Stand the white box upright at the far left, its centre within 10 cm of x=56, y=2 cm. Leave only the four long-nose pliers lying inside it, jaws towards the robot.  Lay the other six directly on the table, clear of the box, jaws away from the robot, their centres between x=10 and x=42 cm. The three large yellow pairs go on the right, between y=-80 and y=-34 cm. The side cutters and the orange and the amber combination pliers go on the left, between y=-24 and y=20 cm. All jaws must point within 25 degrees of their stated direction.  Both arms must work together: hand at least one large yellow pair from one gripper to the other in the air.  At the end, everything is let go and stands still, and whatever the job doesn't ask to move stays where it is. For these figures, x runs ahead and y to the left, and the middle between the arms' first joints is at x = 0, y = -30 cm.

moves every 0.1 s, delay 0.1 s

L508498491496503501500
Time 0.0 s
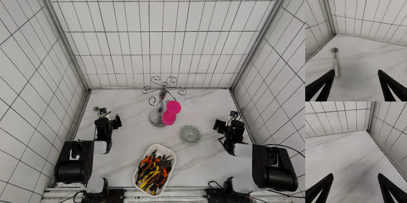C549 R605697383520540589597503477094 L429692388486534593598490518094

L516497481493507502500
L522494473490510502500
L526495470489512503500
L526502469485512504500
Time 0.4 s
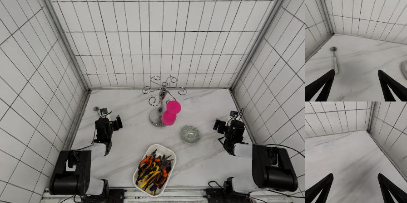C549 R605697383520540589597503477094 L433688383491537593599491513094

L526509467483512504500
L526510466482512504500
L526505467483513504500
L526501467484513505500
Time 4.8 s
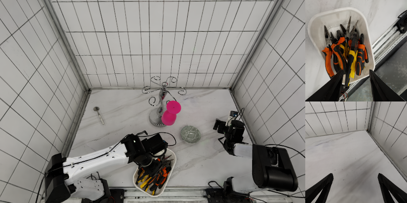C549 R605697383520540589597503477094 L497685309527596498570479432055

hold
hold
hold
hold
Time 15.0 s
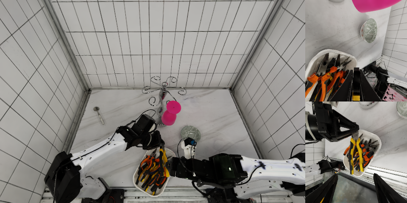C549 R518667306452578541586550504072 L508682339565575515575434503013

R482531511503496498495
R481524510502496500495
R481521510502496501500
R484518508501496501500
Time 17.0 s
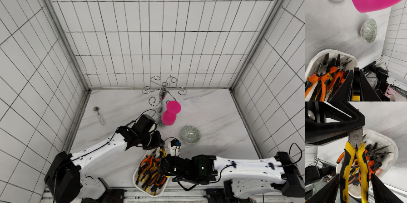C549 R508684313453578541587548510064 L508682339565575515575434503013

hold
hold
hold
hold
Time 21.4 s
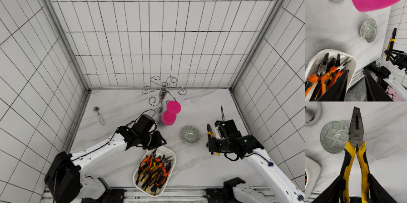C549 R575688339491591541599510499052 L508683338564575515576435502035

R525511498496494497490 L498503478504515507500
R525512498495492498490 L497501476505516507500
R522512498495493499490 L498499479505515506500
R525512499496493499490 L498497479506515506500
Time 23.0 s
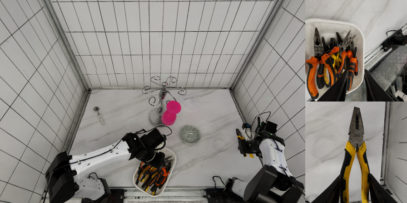C549 R621699341513594532599487499052 L506688314545589495578458455035

R509528510504496503490 L499496482505514506500
R502524507502497505490 L500495489504510504500
R496520508503496505490 L499497492503509504505
R493517509505497505490 L499498493503508504505
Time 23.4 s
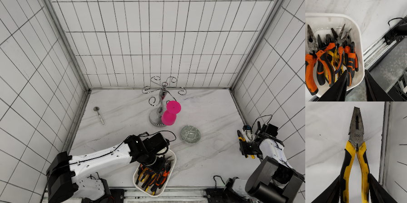C549 R625705342514594531599485500052 L506688310541591493575462445036

R492519507504497505490 L500497492503508503500
R490520505503498507490 L501497492502507503500
R490517505503498507490 L501497494502506503500
R491514506504498506490 L501496495502506502500
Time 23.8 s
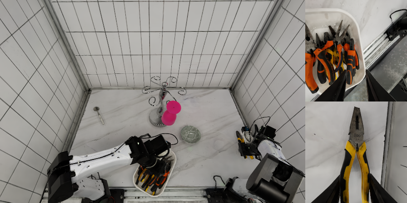C549 R625710342515594532599484501052 L505688307537592492572466440039

R490514505504498506490 L501497495502505502500
R490514505503498507490 L501497495502505502500
R489515505503498507490 L501497495502505502500
R489512504503498507490 L501496497501504502500
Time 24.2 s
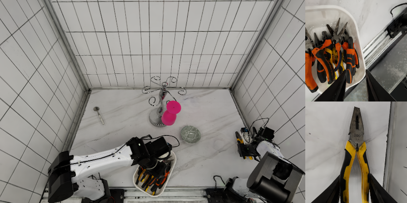C549 R626712343515593533599483501052 L505689306535593491570467437039

R489509504503498507490 L502496498501503501500
R489506504502498507490 L502495499
R489505504502498507490 L502496499
R489506503502498508490 L502496499
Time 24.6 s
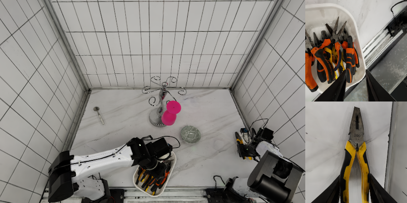C549 R626714343516593533599483501052 L505689305534593491570468436039

R489505503502498507490 L502495499
R490504503502499507490 L502496500
R492502503502499505490 L501498500
R494502502501499504490
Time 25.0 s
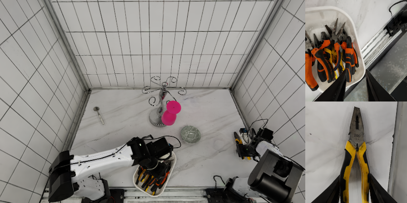C549 R624714344511593534599487502052 L506688305535593491569469434039

R496502500
R498501499
hold
hold
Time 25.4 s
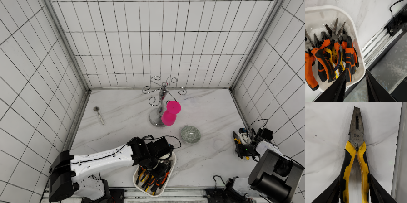C549 R623715344509593535599490503052 L506688305534594491569469434039

hold
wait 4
R499501499500501500514 L507507512498499500491
R500500499500501500514 L513514523496498500491
R500500499500501500513 L514514524496498500495
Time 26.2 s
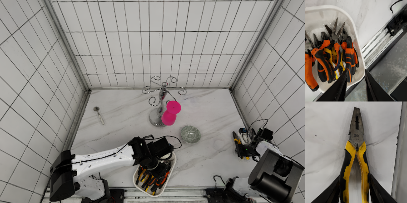C549 R623715344508593536599490503058 L506689306532594491569470435034

R500501498 L517514527495499498490
R499501497 L520512527494500496490
R499501497 L519510523495500495494
R498487493 L517516513496500496500
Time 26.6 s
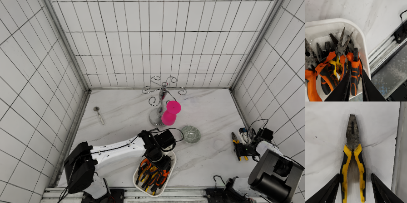C549 R623714345509593537599490502065 L510695315530595487572469438022

R496473490 L515519503497501496500
R496471490 L514517501498501496500
R496465490 L511518498498500497500
R493465487496499501500 L507518496498500498500
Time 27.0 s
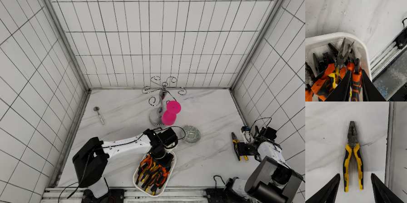C549 R623707343511592538599488501065 L514700319532594486572467439022

R491469486496499502500 L505517494
R482469487496499502500 L505518494497500499500
R473472487495500503500 L504518494497499499500
R470474488494501504500 L504517494497499499500
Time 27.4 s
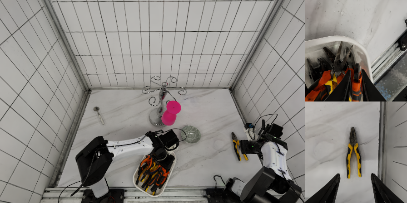C549 R621696341511591539599488500065 L516704318533594486571466438022

R464479492494503504496 L502513494497499499500
R461486493493505504500 L501508495497498499500
R471494493493505503500 L500506496497498499500
R474496494494507502500 L499505496497498500500
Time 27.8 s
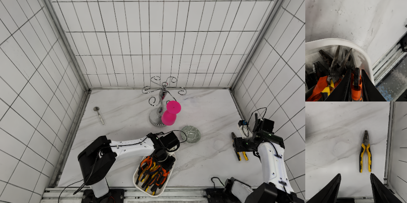C549 R608690341506593537600492503061 L517707318533593486570466437022

R474496497495509501500 L498506495497499500500
R466494500496507501500 L498506495497499500500
R466493501496508501500 L498505495497499500500
R468492501497510501494 L499502497
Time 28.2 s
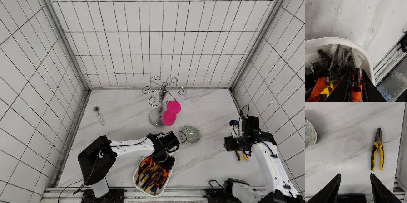C549 R597689340503594533600496502061 L517708317534593486570465438022

R468493502497511501494
R469495502496511501494
R473495502496511500500
R479495502497510499500
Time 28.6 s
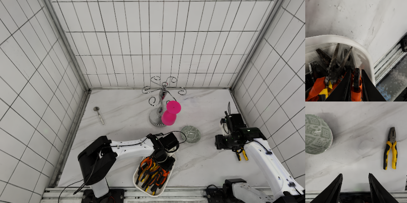C549 R584688341501595530600499498054 L517708317534593485571464439022

R484495502498509498500
R488496502499507498500
R490496503499506498500
R492496503499505497500
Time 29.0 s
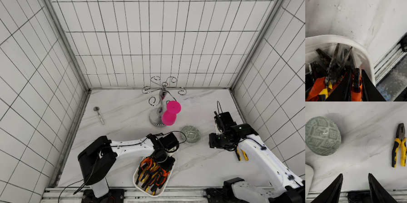C549 R577688341501596528600501492053 L517708317534593485571464439022

R494496503499504497500
R495496503499503497500
R496496502500502497500
R495496503500502496500
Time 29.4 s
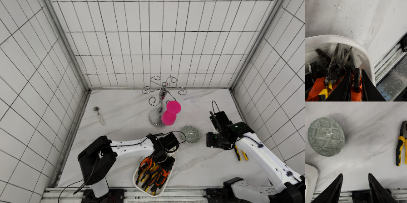C549 R573687341501596527599502489053 L517708317534593485571464439022

R496496502500501496500
R499496503500501496500
R502496502500501496500
R503497502500501496500
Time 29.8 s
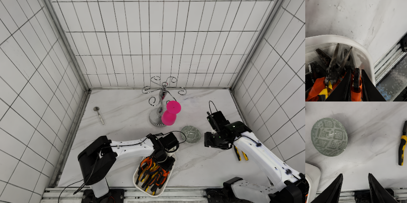C549 R571687341501596527599503488053 L517708317534593485571464439022

R503497502500500496500
R503497502500500496500
R503497502500499495500
R503497502500499496500
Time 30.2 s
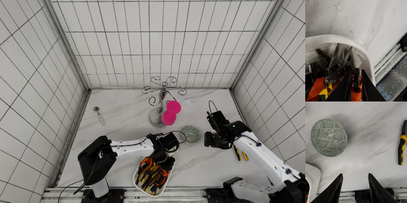C549 R571687342502596527599502487053 L517708317534593485571464439022

R502499501
R502500500
hold
hold
